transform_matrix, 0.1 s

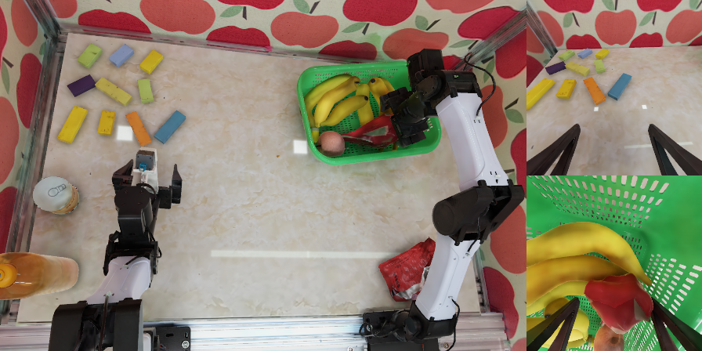R 492 -308 87, 8 -12 -99, -95 -32 -4, 88. L 378 287 68, 88 -8 -46, -10 -99 -1, 89. Camera 149 194 849, 26 -19 -95, -5 -98 19
right matrix: 0.315 -0.945 0.083 0.492 -0.938 -0.323 -0.123 -0.308 0.143 -0.039 -0.989 0.087; gripper: 0.088
left matrix: 0.457 -0.100 0.884 0.378 -0.055 -0.995 -0.085 0.287 0.888 -0.010 -0.460 0.068; gripper: 0.089

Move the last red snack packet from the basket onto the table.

right matrix: 0.309 -0.949 0.067 0.495 -0.942 -0.315 -0.116 -0.309 0.131 -0.027 -0.991 0.071; gripper: 0.089
left matrix: 0.456 -0.100 0.884 0.378 -0.054 -0.995 -0.085 0.287 0.888 -0.010 -0.459 0.068
